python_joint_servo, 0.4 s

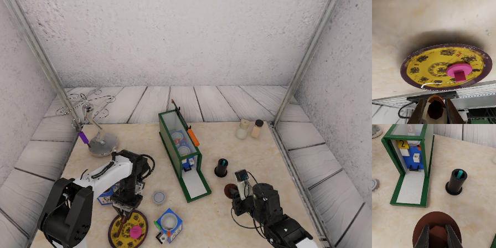R joints 23 42 28 -20 0 0, 256 -198 161, 77 33 -54, 39 -92 0, 20. L joints -24 106 75 -85 1 -2, 208 209 76, -41 16 -90, -38 -93 1, 23. Camera -75 5 863, 69 -4 -72, -4 -100 2
right.servo_j([0.397, 0.737, 0.495, -0.342, 0.001, -0.003])
right.gripper.move(0.020)
left.servo_j([-0.422, 1.858, 1.317, -1.487, 0.017, -0.031])
left.gripper.move(0.023)

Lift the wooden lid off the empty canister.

right.servo_j([0.393, 0.735, 0.497, -0.339, -0.001, -0.005])
right.gripper.move(0.000)
left.servo_j([-0.422, 1.870, 1.294, -1.455, 0.016, -0.032])
left.gripper.move(0.000)
